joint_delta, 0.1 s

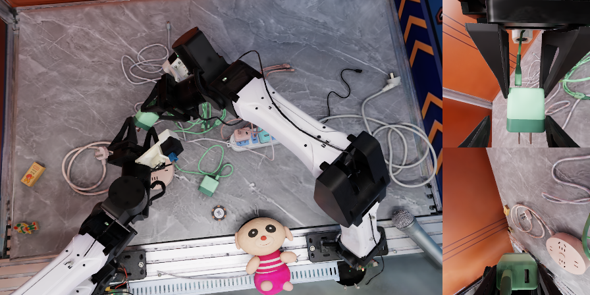R joints 39 127 105 -30 -47 64, 347 135 162, -11 84 -53, -19 -54 -82, 39. L joints -41 68 18 34 -37 46, 311 165 164, 98 -5 -21, -21 -55 -81, 59. Camera 139 5 768, 18 -2 -98, -9 -100 0

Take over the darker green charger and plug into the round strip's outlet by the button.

R502510522470510437461 L540341465366535519501
